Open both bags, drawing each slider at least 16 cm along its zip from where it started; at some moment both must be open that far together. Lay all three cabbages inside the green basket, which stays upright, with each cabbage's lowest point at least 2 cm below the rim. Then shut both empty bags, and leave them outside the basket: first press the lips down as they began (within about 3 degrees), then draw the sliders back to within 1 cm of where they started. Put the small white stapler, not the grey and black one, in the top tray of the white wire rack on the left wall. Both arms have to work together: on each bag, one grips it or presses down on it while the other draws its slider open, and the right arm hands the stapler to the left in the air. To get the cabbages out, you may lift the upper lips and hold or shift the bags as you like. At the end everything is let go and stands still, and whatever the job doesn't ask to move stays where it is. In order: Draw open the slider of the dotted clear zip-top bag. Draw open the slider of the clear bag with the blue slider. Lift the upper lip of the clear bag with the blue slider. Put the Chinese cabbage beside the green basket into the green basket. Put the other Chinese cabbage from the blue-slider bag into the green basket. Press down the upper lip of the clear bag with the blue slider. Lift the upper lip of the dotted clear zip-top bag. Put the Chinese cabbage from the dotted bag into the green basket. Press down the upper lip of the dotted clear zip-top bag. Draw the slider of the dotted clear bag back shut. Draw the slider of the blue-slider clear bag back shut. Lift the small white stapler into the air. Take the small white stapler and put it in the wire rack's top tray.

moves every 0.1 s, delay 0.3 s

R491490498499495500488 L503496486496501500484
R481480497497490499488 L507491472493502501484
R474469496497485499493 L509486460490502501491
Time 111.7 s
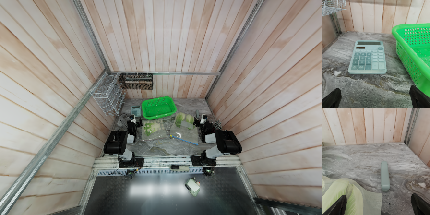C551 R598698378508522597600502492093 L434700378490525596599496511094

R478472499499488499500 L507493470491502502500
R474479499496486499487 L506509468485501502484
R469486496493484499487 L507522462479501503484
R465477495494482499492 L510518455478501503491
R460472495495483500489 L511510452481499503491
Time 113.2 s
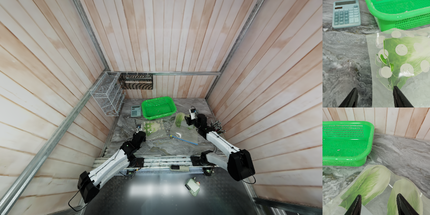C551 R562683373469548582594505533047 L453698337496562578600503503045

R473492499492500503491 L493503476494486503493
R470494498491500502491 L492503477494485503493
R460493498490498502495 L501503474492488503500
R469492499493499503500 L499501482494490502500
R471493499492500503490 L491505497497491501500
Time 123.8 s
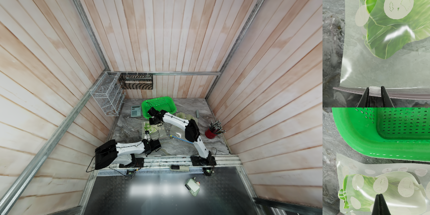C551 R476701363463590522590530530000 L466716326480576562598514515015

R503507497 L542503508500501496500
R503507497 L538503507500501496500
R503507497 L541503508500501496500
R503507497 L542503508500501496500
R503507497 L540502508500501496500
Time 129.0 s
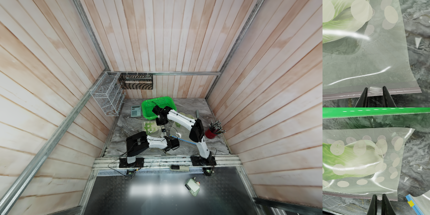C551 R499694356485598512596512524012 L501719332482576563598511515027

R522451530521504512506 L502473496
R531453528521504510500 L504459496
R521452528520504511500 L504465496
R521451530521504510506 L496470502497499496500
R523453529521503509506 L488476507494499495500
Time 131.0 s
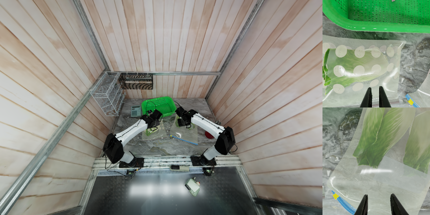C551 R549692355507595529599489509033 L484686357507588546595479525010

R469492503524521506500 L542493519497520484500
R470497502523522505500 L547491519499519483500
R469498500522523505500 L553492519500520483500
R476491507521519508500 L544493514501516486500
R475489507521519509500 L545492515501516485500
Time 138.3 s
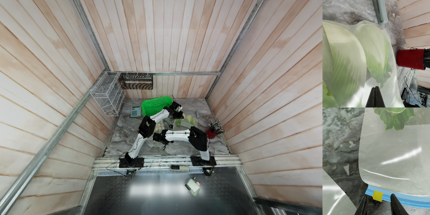C551 R524716338536578551591484461033 L558697377578562501559427465000

R498506501500500500494 L497512497497500503500
R498506501500500500494 L497512497497500503500
R499505501500500499494 L497512497497500503500
R500504500500500499494 L497512497497500503500
R500502500500500500494 L497512497497500503500
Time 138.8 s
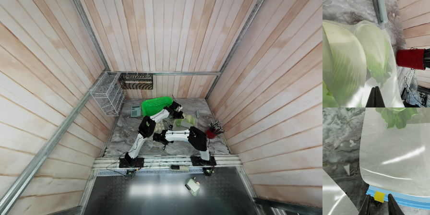C551 R524716338535578551591485461024 L558697377578562501559427465000

R499499501500500501494 L497512497497500503500
R499499501501500501494 L497512497497500503500
R498499501501500501494 L497512497497500503500
R498499501501500501495 L497512497497500503500
R498499501501500501495 L497512497497500503500
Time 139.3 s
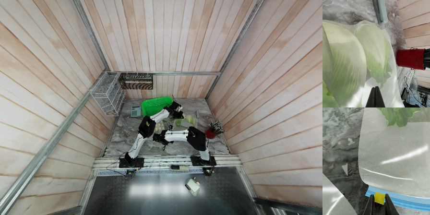C551 R524718338537578551590483461015 L558697377578562501559427465000

R498499501501500501507 L497512497497500503500
R498499501 L497512497497500503500
R498499501 L497512497497500503500
R498499501 L497512497497500503500
R498499501 L497512497497500503500
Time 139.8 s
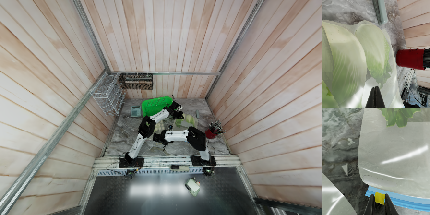C551 R524718338537578551590483461015 L558697377578562501559427465000

R499499501 L497512497497500503500
L497512497497500503500
L497512497497500503500
L497512497497500503500
L497512497497500503500
L497512497497500503500
L497512497497500503500
L497512497497500503500
R506498498 L497512497497500503500
R513497495 L497512497497500503500
R525496489498500501500 L497512497497500503500
R538494483496501500500 L497512497497500503500
R537494484495501498500 L497512497497500503500
R541494482493501497500 L497512497497500503500
R543493480492501497500 L497512497497500503500
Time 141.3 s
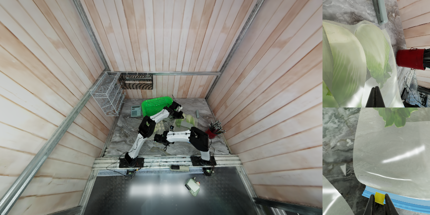C551 R528717336532578553591489461015 L558697377578562501559427465000

R540494482492501497500 L497512497497500503500
R543494480490501496500 L497512497497500504500
R546493479490501496500 L497512497497500504500
R542494481491501495500 L497512497498500503500
R545493479490501495500 L497512497498500503500
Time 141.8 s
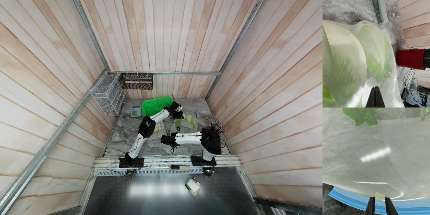C551 R539715331530581551592491461015 L558697377578562501559427465000

R548493478490501494500 L497512497497499504500
R545493479490500494500 L496512497497499504500
R549492476490501494500 L495513498497499504500
R552492475489501493500 L493513500497498504500
R551494475490502491500 L492514501497498505500
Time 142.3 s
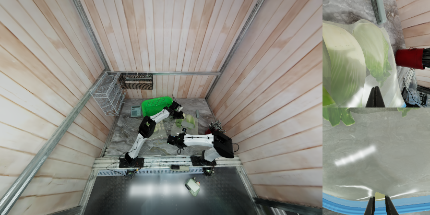C551 R550713327525584547592494461015 L559697376579562500558426465000

R551494475489502490500 L490515503498497506500
R550496475489503489500 L488516505498496506500
R551497475488503489500 L487517506498496507500
R549497474488504488500 L486518507497495507500
R546499475488504488500 L484518509497495508500
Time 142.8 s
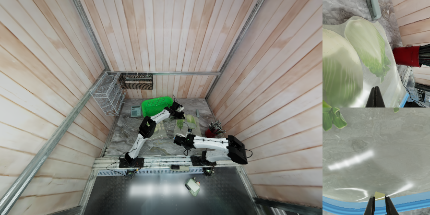C551 R557711324520586546593498463015 L560696374580560498555425463000

R541500476489504488500 L483519510497494508500
R540500476489504488500 L483519511498494508500
R538500476489504488500 L482520511498494508500
R539501476488504489500 L482520512498494509500
R539501476488505489500 L482520513498493509500
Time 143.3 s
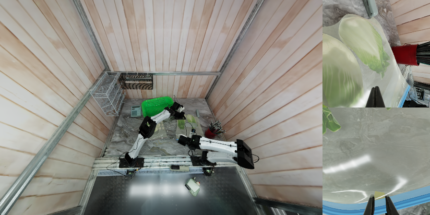C551 R564709322520587545593498464016 L561695373581559496553424463000

R539501476488504489500 L482521513499493509500
R535501476489505489500 L482521513499493509500
R533502477489505489500 L481521513499493509500
R531502477489505489500 L481521514499493509500
R531503477489505489500 L481522514499493509500
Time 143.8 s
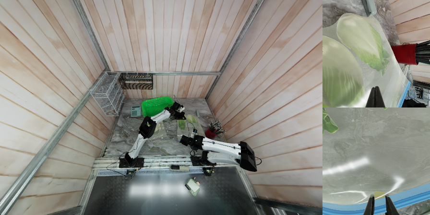C551 R567709321519588544593497465016 L562695372581558496553424463000

R531503478489505489500 L481522514499493509500
R531503478489505489500 L481521514499493509500
R530502478489505489500 L481522514499493509500
R529502479489505489500 L481521515499493509500
R527502481490503489500 L481522515499492509500
R525501483491502489500 L481521516499492509500
R522501485493500489500 L481521516499492509500
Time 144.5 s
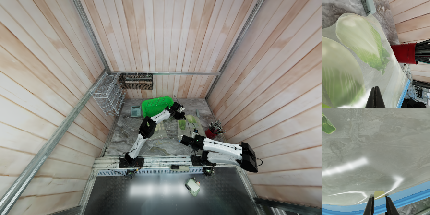C551 R568709320520588543593497463016 L562695372581558495553424463000

R521500487493499489500 L481521516500492509500
R519500488494498490500 L481521517500492509500
R517500490494498490500 L480521517500492509500
R516500490495498491507 L480521518500492509500
R516500490495498491500 L480521518500492509500
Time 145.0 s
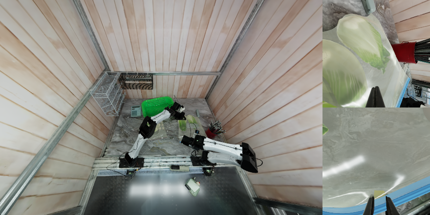C551 R571709318523589539591494459016 L562695371581558494552423463000

R516500491495498491500 L480521518500492509500
R514500492495497492500 L480521519501491510500
R513500492495497492500 L480521519501491510500
R513500492495497492500 L480521519501491510500
R513500492495497492500 L480521519501491510500
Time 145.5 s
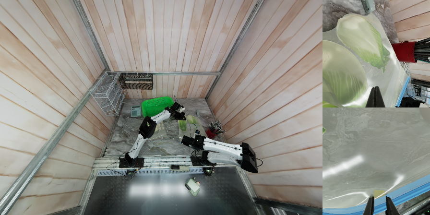C551 R572709317524589538591493458016 L562695371581558493552423463000

R513500493496497492500 L480521519501491510500
R513500492496497492500 L480521519501491510500
R513500493496497492500 L480521519501491510500
R513500493495497492500 L480521519501491510500
R513500493496497492500 L480521519501491510500
R513500493496497492500 L480521519501491510500
R513500493496497492500 L480521519501491510500
R504501497496497492500 L480521519501491510500
R495501501496497492500 L480521519501491510500
R485501505496497493500 L480521519501491509500
R476499509497496495500 L481521520501491509500
R469498515500495499500 L481520520501491509500
R462496520503495502500 L481519521502491509500
R455496525506494505500 L482518522502491508500
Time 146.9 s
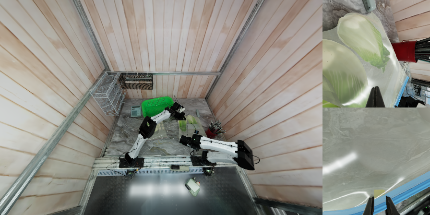C551 R571711317531589532589484457017 L562695371581558493552423464000

R450496529508493506500 L483518521502491508500
R447496531509492508500 L484517520503492508500
R444496534510492509500 L486517517502493508500
R443496535511492510500 L488517515502493507500
R445496535512492510500 L489516513502494507500
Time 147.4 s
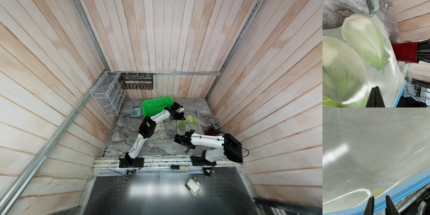C551 R565712317540589523586473456016 L560696372580560494554424465000

R448495535513492511500 L491516511502495507500
R454494533514491511500 L492516509502495506500
R456494533514491511500 L493515508502496506500
R457494533514491510500 L493515507502496506500
R456495533514491510500 L493516507501496506500
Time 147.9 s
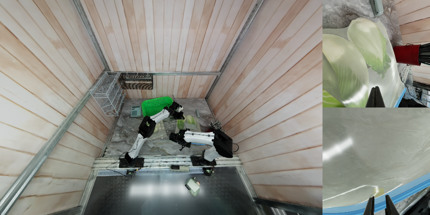C551 R557713320540589520585471456016 L559696374580561496556424466000

R457494533514491510500 L493515506501496506500
R458494533515491510500 L494515506501496506500
R458494534515492510500 L494515505501497506500
R459494533515492510500 L494515505501497506500
R462494532515492510500 L495515504501497506500
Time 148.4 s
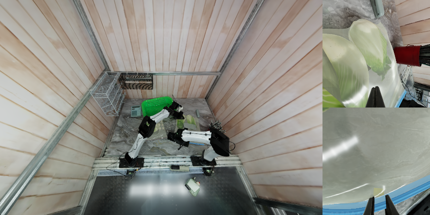C551 R554713321540589520586471457016 L558696375579561497556425466000

R465493531515491510500 L495515504501497506500
R466493531515491510500 L495515504501497506500
R466493531515491510500 L495515504501497506500
R466493530514491510500 L495515503500497506500
R469494529514492509500 L495515503500497505500
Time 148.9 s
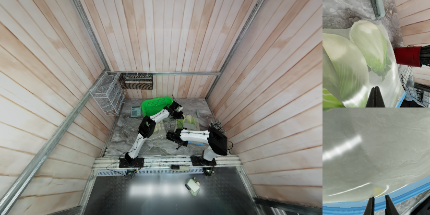C551 R552713322540590520585472456016 L558696375579561498557425466000

R475495526513493507500 L495516501500498505500
R483497523512495505500 L496515500499498505500
R489497519511497503500 L496515498498499505500
R493497516509499502500 L496515498498499505500
R497497512507500501500 L496515497498499505500
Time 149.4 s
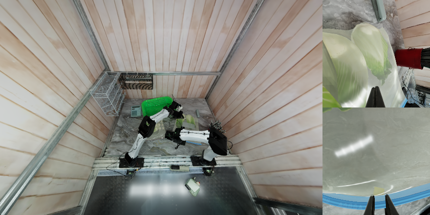C551 R545713325532591526590480461015 L557696377579561501558426466000

R500497509505501500500 L497515496497500504500
R502498506503501499500 L497514495497500504500
R503501500500501499507 L497513494497501504500
R503501499 L497513493497501503500
R504501499 L497513493497501503500
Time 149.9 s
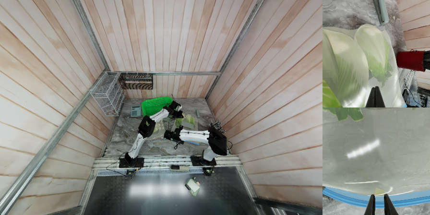C551 R543712329529589534591485462014 L557697379578562503559427466000

R500500500500500500507 L497514493496501504500
L497514493496501504500
L497513493496501504500
R501500500500500500507 L497513493496501504500
L497513493496501504500
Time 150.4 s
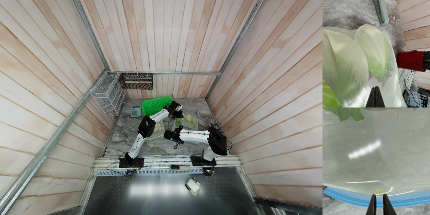C551 R542711329529589535591486462011 L557697379578562503559427466000

L497513493496501504500
R501500499500500500507 L497513493496501504500
L497513493496501504500
L497513493496501504500
L497513493496501504500
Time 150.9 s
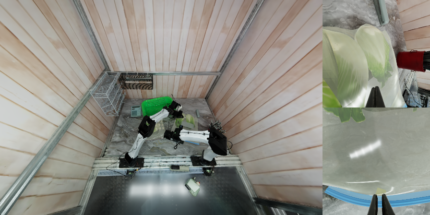C551 R542711330528589535591486462007 L557697379578562503559427466000

L497513493496501504500
R502498498502498498514 L496499494496501504500
R502495498505497497514 L495484496496501504500
R502494498507496496508 L494474496496501504500
R502493496508495496516 L489476481494502509500
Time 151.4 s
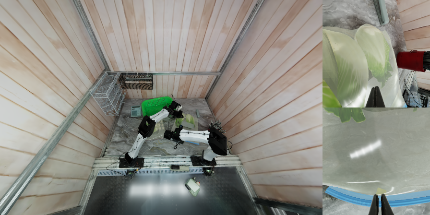C551 R542711330529589536591486462011 L557697379578563503560427466000

R503493493508495496516 L486478468494503513500
R503498488503496498509 L490478473497503510500
R502503484497498499500 L488480468496503512500
R502507484494500500500 L485482462495503514500
R502509483492500501500 L486482467496502512500
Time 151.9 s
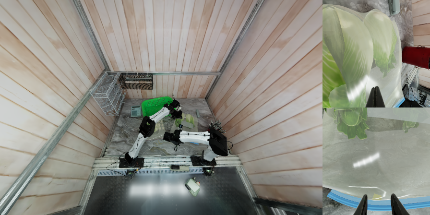C551 R543706333532578553593486466034 L552697374567574496571435473000

R501510482491500501500 L485487467496502512500
R500510481490500501500 L490483473499502508500
R500510483490500502500 L499477482502502502500
R500510485490501502500 L505482488504502498500
R500508488491501502500 L511486493505502493500
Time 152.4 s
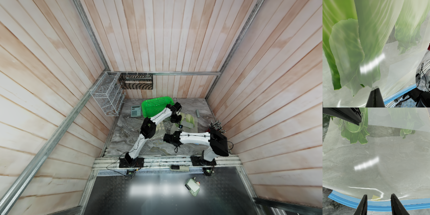C551 R543706333533576556593485466034 L544702361546587485585452479000

R499506490493501502500 L514490497505502491500
R498504493495501502500 L518492501506502490500
R498503496497500501500 L519494502505502490500
R499501498 L519494502505502491500
L517497501504502492500
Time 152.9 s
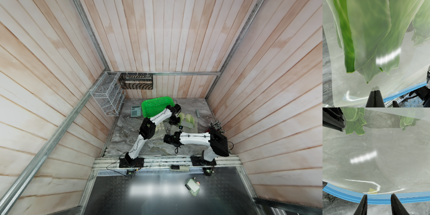C551 R544708330532580550593484467034 L540703357541590484588457479000

L516499501503502492500
L516502501503502492500
L515505501503502493500
L514506500503502493500
L514506501502502494500
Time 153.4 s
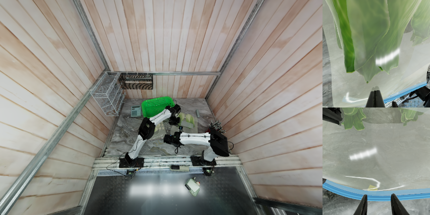C551 R543708329532582548593484467034 L540703357542589485587455479000

L514506501501502494500
L515506501501502495500
L514506500501502495500
L514506500501502495500
L514506501501502495500
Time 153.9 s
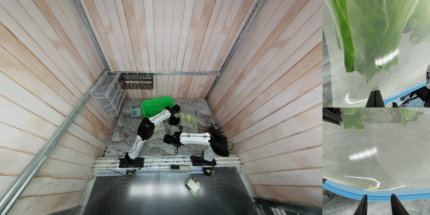C551 R543708329532581549593484467034 L540703357544589486586454478000

L514506500501502495500
L514506500501502495500
L514506500501502495500
L514506500501502495500
L514506501501502495500
L514506501501502495500
L514506500501502495500
L509496501501502495500
L504486501501502495500
L511484501501502495500
L520481501501502495500
L533480501502501494500
L541479503503501492500
L542479502505501490500
L543483503505501488500
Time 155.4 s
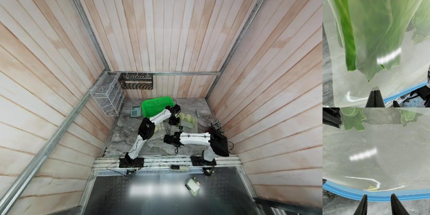C551 R543708329532581549593484467034 L540704357540590483588457479000

L541486503505501488500
L538486505505501487500
L536491505505502486500
L533495505506502486500
L532498505506502486500
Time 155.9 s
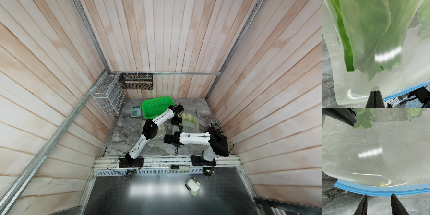C551 R543708329532581549593484467034 L545704356537591483590460480000

L532499505506502486500
L531502505505502487500
L530505505505502487500
L529507505504502488500
L528509505504502488500
